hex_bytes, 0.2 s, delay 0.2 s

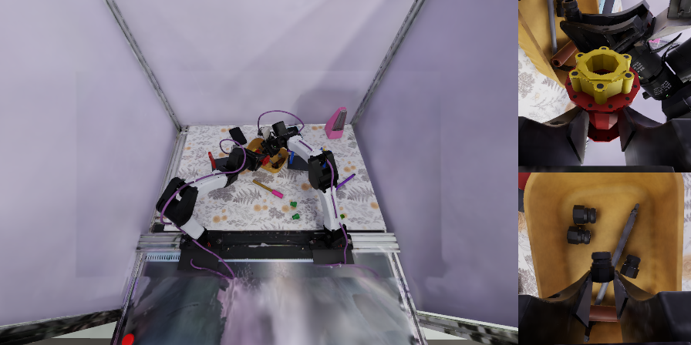R 30 891 649, -58 76 30, 55 9 83, 26. L 2 793 548, 53 43 73, 26 -90 35, 34. Camera 958, -2 86 51, 100 2 0

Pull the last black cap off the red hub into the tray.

7EC7FC8077FE803805933800800800800800800FFF
